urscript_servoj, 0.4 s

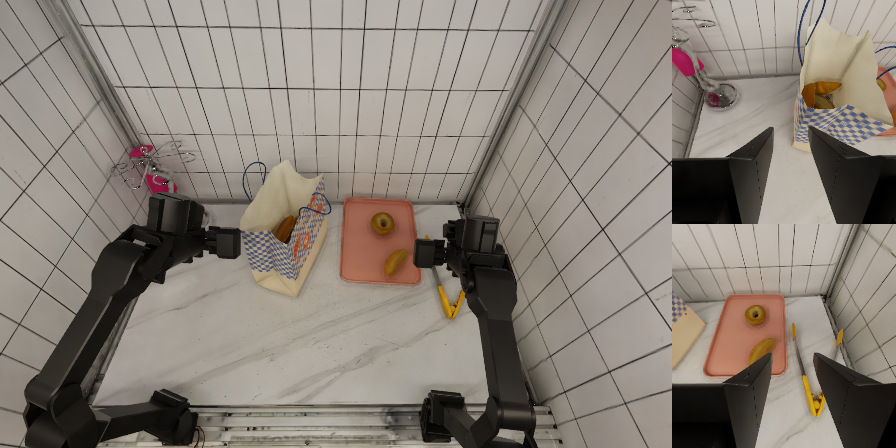R joints -6 65 72 -46 -1 -1, 328 -337 293, 78 -8 -63, -9 -100 1, 38. L joints -20 73 90 -58 -10 -10, 329 217 343, 76 -9 -65, -10 -100 2, 32. Camera -123 -58 915, 65 -1 -76, -1 -100 1
servoj([-0.1072, 1.1313, 1.2487, -0.7987, -0.0110, -0.0180]) # right
rq_move(143) # right
servoj([-0.3451, 1.2753, 1.5691, -1.0141, -0.1793, -0.1743]) # left
rq_move(161) # left

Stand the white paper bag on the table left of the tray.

rq_move(142) # right
servoj([-0.3460, 1.2541, 1.5487, -1.0084, -0.1841, -0.1757]) # left
rq_move(162) # left
